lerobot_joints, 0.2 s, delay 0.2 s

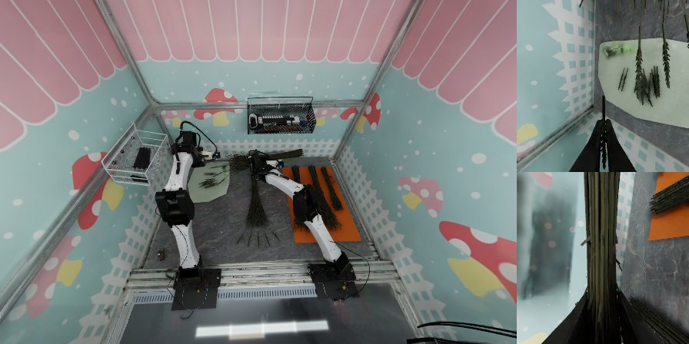R joints 37 144 130 -22 57 105, 578 -47 175, 85 -42 -32, -40 -12 -91, 37. L joints 3 121 123 -56 3 88, 543 329 213, 59 -1 -81, -81 -9 -58, 6. Camera -126 55 884, 65 -4 -76, -5 -100 2
{"right_j1.pos": 37.4, "right_j2.pos": 143.7, "right_j3.pos": 129.7, "right_j4.pos": -21.9, "right_j5.pos": 57.2, "right_j6.pos": 105.1, "right_grip.pos": 40, "left_j1.pos": 3.0, "left_j2.pos": 121.3, "left_j3.pos": 122.9, "left_j4.pos": -55.7, "left_j5.pos": 2.8, "left_j6.pos": 88.3, "left_grip.pos": 6}

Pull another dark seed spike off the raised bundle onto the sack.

{"right_j1.pos": 37.3, "right_j2.pos": 143.2, "right_j3.pos": 129.3, "right_j4.pos": -20.8, "right_j5.pos": 56.6, "right_j6.pos": 105.5, "right_grip.pos": 0, "left_j1.pos": 5.8, "left_j2.pos": 127.1, "left_j3.pos": 128.4, "left_j4.pos": -63.6, "left_j5.pos": 9.1, "left_j6.pos": 86.5, "left_grip.pos": 0}
